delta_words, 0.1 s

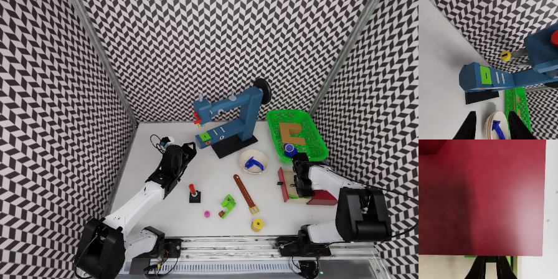R 436 833 343, 35 94 2, -4 3 -100, 14. L -95 654 483, 28 34 90, 57 -81 13, 36. Camera 884, -1 78 63, 100 2 0

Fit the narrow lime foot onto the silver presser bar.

R right 0 tipaway 0 close 14 L open 1
